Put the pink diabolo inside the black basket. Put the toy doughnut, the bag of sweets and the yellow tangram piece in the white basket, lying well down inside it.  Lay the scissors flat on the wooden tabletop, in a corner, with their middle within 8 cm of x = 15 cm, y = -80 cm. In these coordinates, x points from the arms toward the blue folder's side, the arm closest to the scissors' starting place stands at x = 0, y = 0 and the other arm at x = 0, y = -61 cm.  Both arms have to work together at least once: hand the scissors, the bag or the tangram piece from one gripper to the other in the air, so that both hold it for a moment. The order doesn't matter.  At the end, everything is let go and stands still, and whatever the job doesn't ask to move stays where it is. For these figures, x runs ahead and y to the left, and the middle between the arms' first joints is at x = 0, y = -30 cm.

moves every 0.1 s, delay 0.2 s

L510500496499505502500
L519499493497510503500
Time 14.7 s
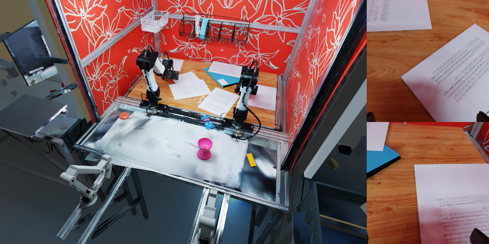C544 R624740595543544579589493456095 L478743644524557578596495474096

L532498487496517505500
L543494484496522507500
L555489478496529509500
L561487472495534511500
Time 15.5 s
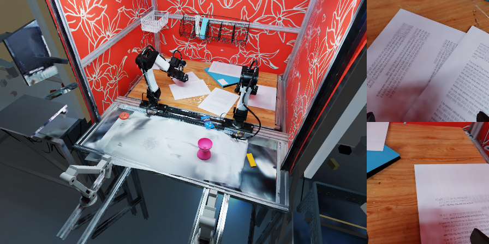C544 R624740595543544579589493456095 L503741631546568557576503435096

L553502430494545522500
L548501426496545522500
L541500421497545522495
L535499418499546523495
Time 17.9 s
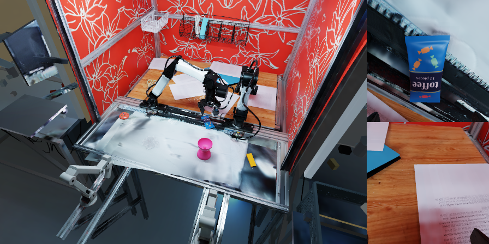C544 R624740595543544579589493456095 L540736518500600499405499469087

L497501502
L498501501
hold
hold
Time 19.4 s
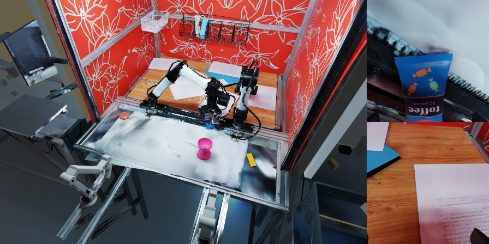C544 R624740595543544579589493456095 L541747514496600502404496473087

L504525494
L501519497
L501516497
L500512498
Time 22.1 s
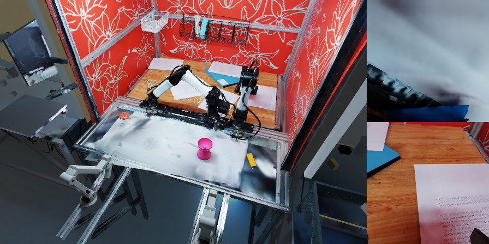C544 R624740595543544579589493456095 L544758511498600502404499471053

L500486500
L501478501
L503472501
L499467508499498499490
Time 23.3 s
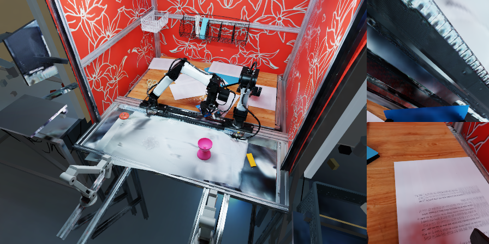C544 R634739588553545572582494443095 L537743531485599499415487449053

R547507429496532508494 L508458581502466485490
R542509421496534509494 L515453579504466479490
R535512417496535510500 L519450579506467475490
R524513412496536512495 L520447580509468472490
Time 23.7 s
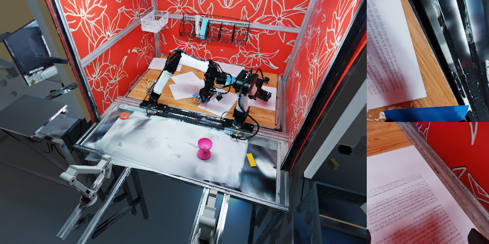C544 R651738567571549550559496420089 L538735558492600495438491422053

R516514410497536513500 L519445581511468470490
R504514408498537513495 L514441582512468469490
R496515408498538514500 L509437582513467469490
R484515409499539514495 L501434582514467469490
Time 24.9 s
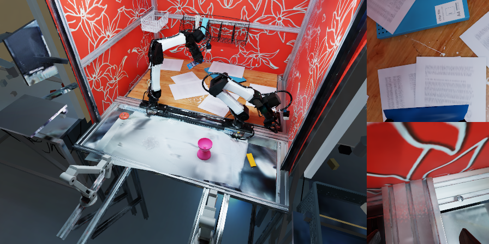C544 R644743485557571459443499418072 L529697625538585537533525409053

R433485452504541505500 L445413555524468471490
R434485463504539504500 L441411548526469472490
R435485469504537503500 L438409543528469472490
R443486479504532502500 L433406535529470473490
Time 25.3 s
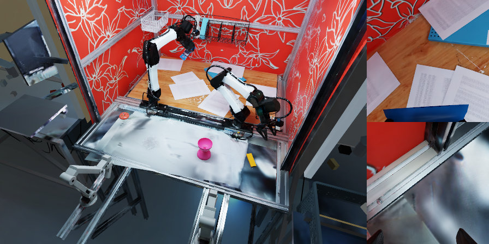C544 R624739465529575441411497454067 L512682642537572559564526428053

R449488484504528502500 L430404528531470473490
R459491492504522502495 L426404519532470474490
R465492495503519501495 L424402512533470474490
R478493499502512501500 L425406503533472476490
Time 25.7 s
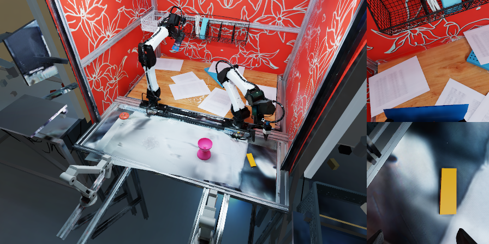C544 R606735457505577437401497488066 L492665653528555579586523454053

R489493500501507500500 L427411498532473478490
R496494500500503500500 L436417493530477481490
R497494500 L443423489529480483490
R498494500 L453429486527483485490
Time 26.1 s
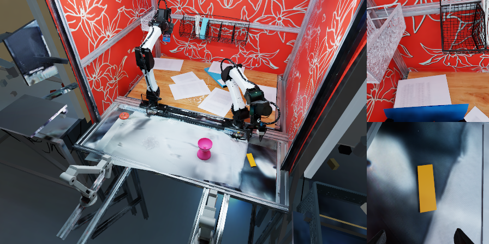C544 R599735456497579439400496500063 L468648657509534594598513485053

R498495500 L459430483527485486490
R498495499 L471436483525489489490
R498497499 L480442484523493491490
R498498500 L487447485521495493490
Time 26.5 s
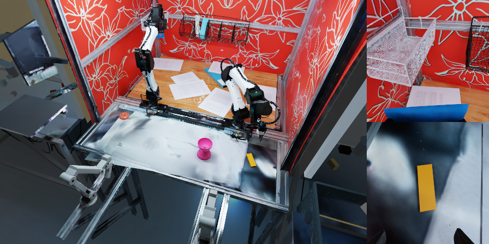C544 R599734456497579439400496500063 L458642657500527596600507498053

L489450485520496494490
L490451485519496494490
L489451485519496495490
L490454486518496495490
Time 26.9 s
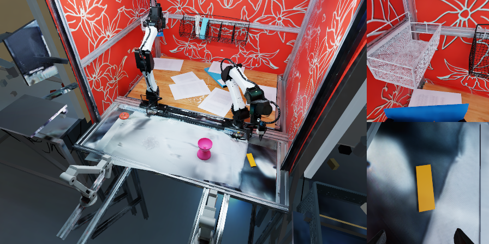C544 R599733456496579439400496501063 L457640657498524597600505501053

L493462491515497496490
L496473497511498497490
L499485503506499499490
L501495505
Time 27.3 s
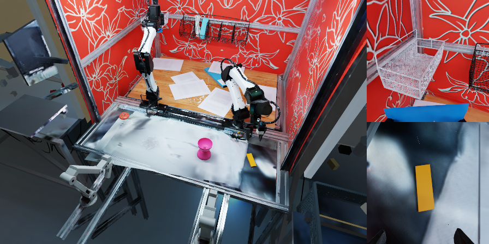C544 R598734456496579439400496501063 L454630652495511599600501504053

L502499504
L502503505
L502504504
L502504503
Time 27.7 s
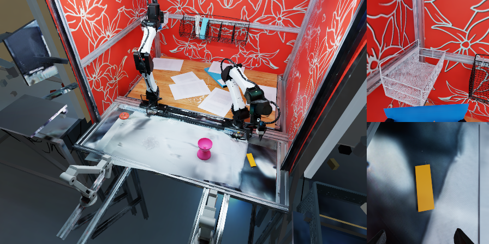C544 R598734456496579439400496501063 L454627652495508600600500505053

L501503501
L501502499
hold
hold
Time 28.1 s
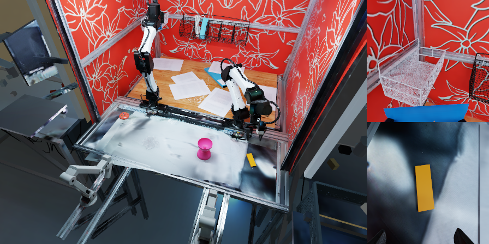C544 R598733456496579439400496501063 L454628654495508600600500505053

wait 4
R500506497 L496499507501502500490
R499512495 L491496516502504500490
R498523490 L482492529504507500490
R498536489 L478487541505510500490
R499546487502497501500 L478483552507513500490
R501546485501496500500 L480479557509516500490
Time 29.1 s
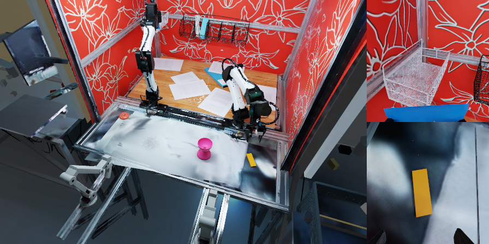C544 R597736454494578438400496504063 L448628658495508600600499505053

R503540483498496499500 L487480557509516501490
R504534482496496498500 L491481556509515501490
R505526485495496497500 L500484551507512501490
R506519487495496497500 L505487548506509501490
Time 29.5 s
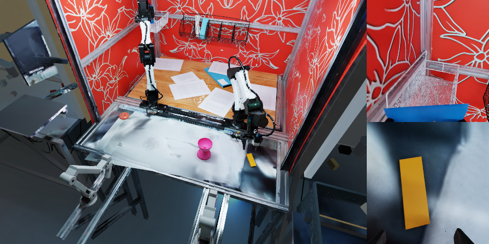C544 R595751452492582443400493505063 L437625677503504600600497497053

R506513490495496497500 L506494541504505501490
R506511494497496498500 L506502537501503500490
R504509499498497499500 L505513530496502500490
R504508502 L507520526493502500490
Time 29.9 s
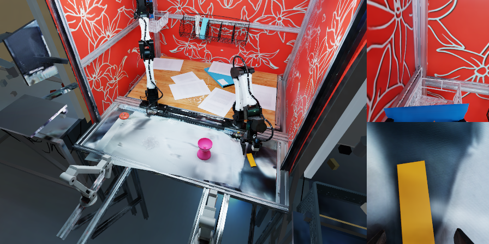C544 R595756448493580440400495504063 L436622693510498599599499490053

R503508505 L506529520490501501490
R503509506 L505536515488501501490
R502510507502498500500 L504540512486501502490
R502510507502498500500 L504542512486501502490
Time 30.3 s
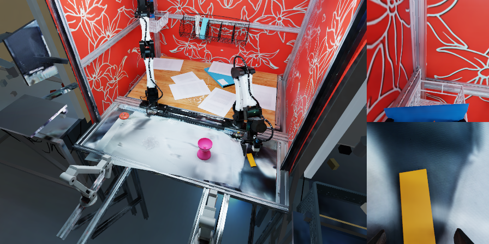C544 R595756446494578438400496504063 L437625700512501599599498488053

R502509506502498500500 L504546513485501502490
R502505504 L504548514484501502490
R502501501 L503548514484500501490
R502501501 L503547514485500501490
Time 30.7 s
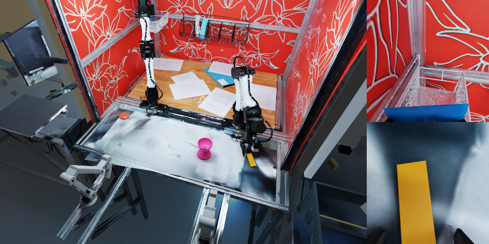C544 R595758447494579439400495503063 L437633701512512599599499488053

R501501501 L502538510487500501490
L502528506490500502490
L502521505492500502490
L502518504494500502490
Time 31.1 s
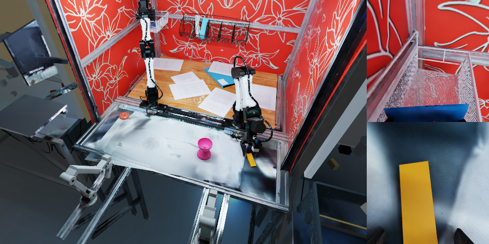C544 R596758447495579439400496502063 L438642704513523597599497488053

L502514504495500501490
L503513504496500501490
L503512504496500501490
L503511504497500501490
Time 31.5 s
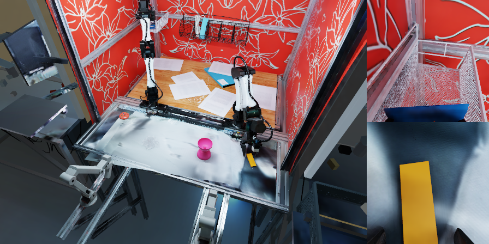C544 R596758447495579439400496502063 L437645704512526596599498488053

L502510504497500501490
L502510504
L501510504
L501507503
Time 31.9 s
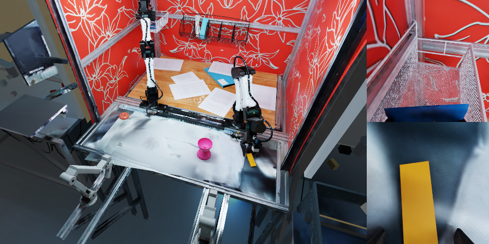C544 R596758447495579439400496502063 L438645704512528595599498488053

L500504501
L500502501
hold
hold
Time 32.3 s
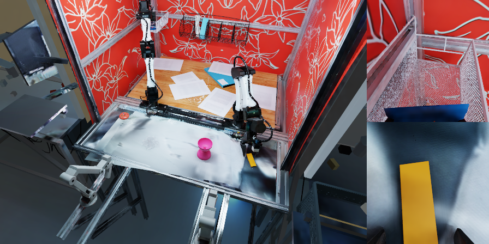C544 R596758447495579439400496502063 L438647705512529595599499488053

R500501501501500500460 L500501500500500499522
R500501501501500500460 L500501500500500499522
R500500501500500500460 L500501500500500499519
R499501501501500500470
R499500501500500500471 L500498499
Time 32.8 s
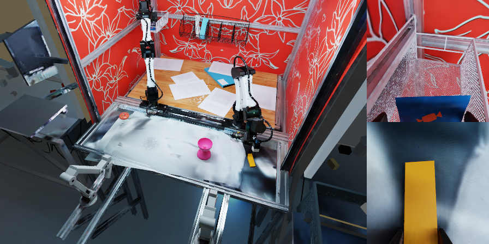C544 R596758447495579439400496502030 L438648705512530595599498488073

R499500501500500500471 L500498499
L500498497
L500499496
L500499496
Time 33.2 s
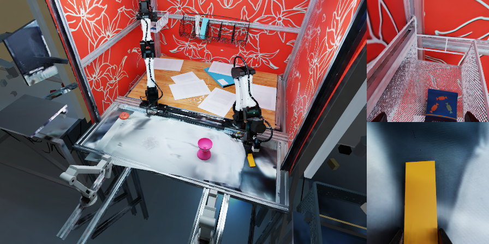C544 R596758447495579439400496502030 L438648706512529595599499488074

L500499496
L500499497
L500499497
L500499498
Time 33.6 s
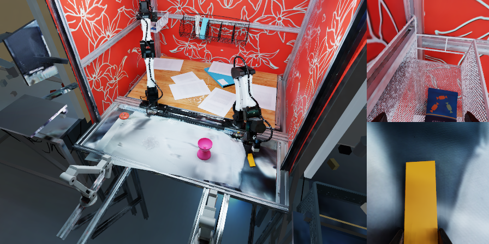C544 R596758448496579439400496502030 L438648706512529595599499488074

L500499498
L500499498
hold
hold
hold
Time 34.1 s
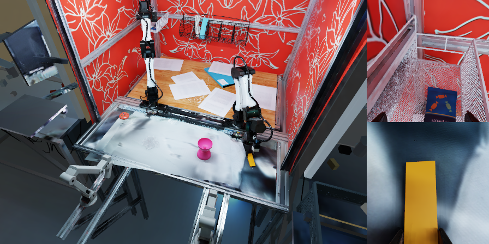C544 R596758448496579439400496501030 L438648705512529595599498488074

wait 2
R500498500 L499498495
R500495500 L499496491
R500490500 L498495483
R500485498 L497493479
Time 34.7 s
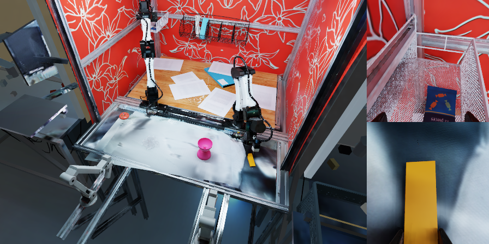C544 R596758448496579439400496501030 L438648704512530595599498488074

R502478497 L498491471
R504470494499499499490 L498488466504501501500
R512465495499495499490 L505488463505504498500
R519465499499491498490 L512489463506506496500
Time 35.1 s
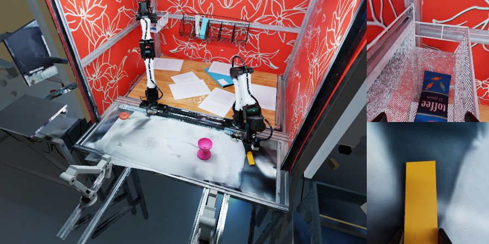C544 R596756450496581441400495501030 L439649695512534593599497488074

R531471510502484498490 L526493464506511493500
R538475518504479497490 L536497465506514490500
R549480528506472497490 L551502468505519486500
R555483535507468496490 L563506469504523482500
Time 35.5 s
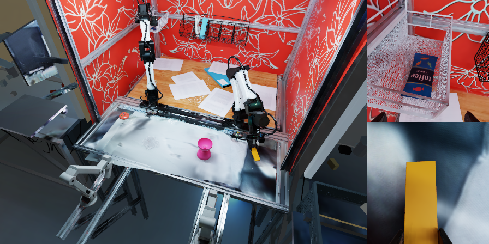C544 R602748451503581441401497490030 L443649680518534592598491484074

R560487547509462495490 L575509470503527479500
R562490554510459494490 L580512470501529476500
R559489563510457493490 L580512467499531474495
R557489568510457492490 L579512463498531473495
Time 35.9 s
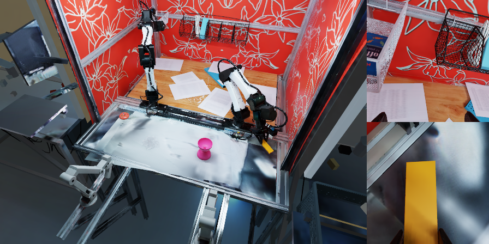C544 R619745464525585455411502455030 L461655667542531585590473465074

R552485573511458490490 L575511456497532473500
R548482576511459489490 L572510449495532473500
R544478579512462488490 L566508443494533473500
R541475582513464487490 L562508439492533473500
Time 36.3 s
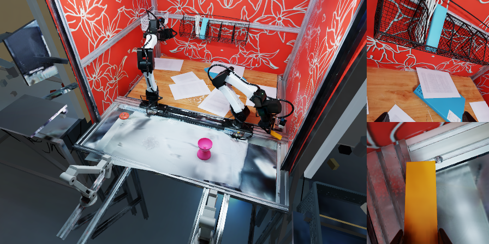C544 R635746488545588483443513419030 L485665653572523566566447447069

R537470584515467485490 L555509436490533474495
R536466584517470483490 L550509434489533475495
R533461585519473481490 L541506437489531478500
R530455587521475480490 L534504439490529479500
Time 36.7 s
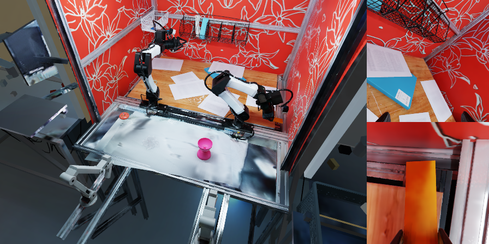C544 R643743515551585516485527405030 L504673633592510537531425442066

R524450588523476480490 L525500447492524482500
R518445589525477481490 L520499453494521484500
R509441588527478483490 L513496462496517487500
R501438589528479485490 L509496469498514489500
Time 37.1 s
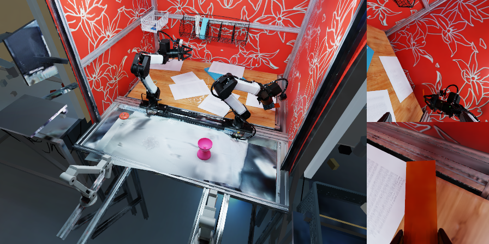C544 R646738541548575546518543411030 L515679615599497510502412452065

R489436586529479487490 L505497482499508492500
R480435584530478490490 L503499491500505495500
R469434578530478493490 L502500497502502497500
R461434574530477495490 L502503499
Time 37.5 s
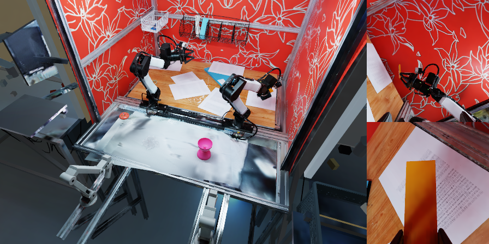C544 R640729567537560571542557430030 L518678606599487498487410458065

R451434567529476498490 L503506500
R444434562529475500490 L503507501
R437434553528475503490 L502506501
R431435547527474505490 L501504501
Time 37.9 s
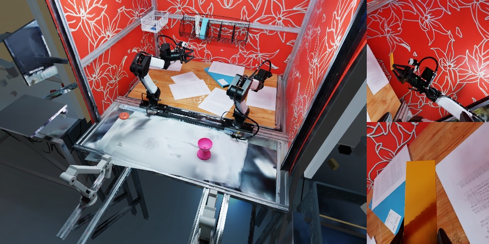C544 R623720587514544589557570456030 L518677605599485497485411457065

R426435537526473507490
R422435531525473508490
R419436521524472510490
R417436514523472511490
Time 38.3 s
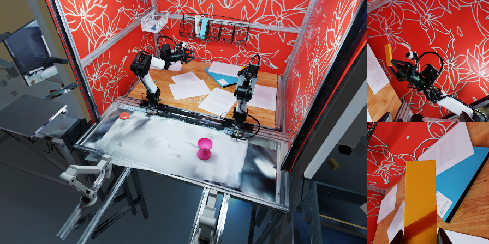C544 R599711600483529594558580486030 L518678606599485496485411457065

R418437504522472513490
R417436497521472514490
R422437490520473514490
R427439486519474515490
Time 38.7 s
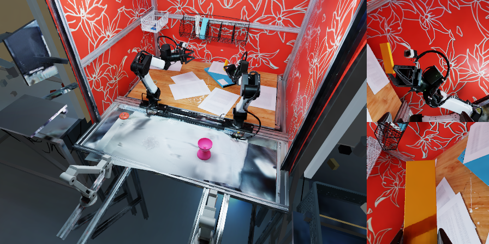C544 R571702602452515586548587512030 L518678606599485496485411456065

R439443485517477514490
R447447484516480513490
R458450485515484512490
R465453486514487511490
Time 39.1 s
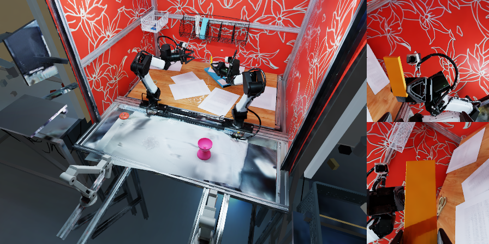C544 R547694597429502570531590530030 L518678606599485496485412456065

R479459492512492509490
R490464497511496507490
R497468501510499505490
R499471501510500504490
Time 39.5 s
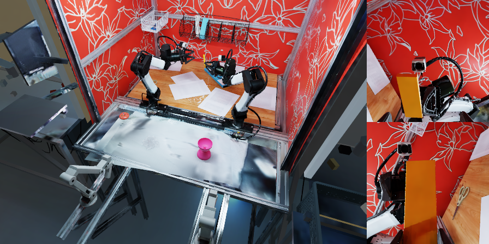C544 R537689592420494560520591537030 L518678606599485496485412456065

R498472501509500504490
R499473501509500504490
R499476501508500503490
R499484501506500502490
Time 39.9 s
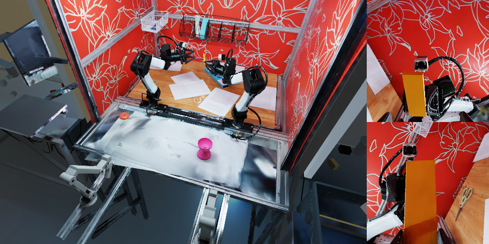C544 R536687593420491559519590539030 L518678606599485496485412456065

R500493500503500501490
hold
hold
R500502501
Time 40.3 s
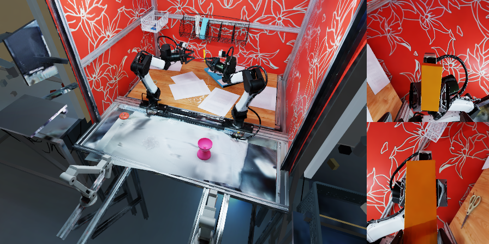C544 R536681593420485558516588545030 L518678606599485496485412456065

R500503501
R500502501
hold
hold
hold
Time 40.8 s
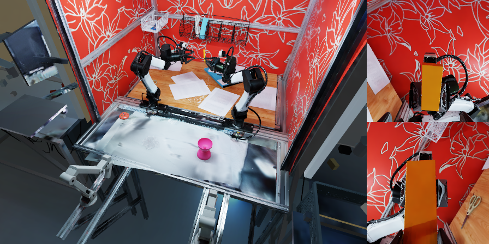C544 R536681593420485558516588545030 L518678606599485496485411456065

L506498499
L511496499
L521493499501500499500
L527487502502498498500
L531480504504497496500
L530475506505495495500
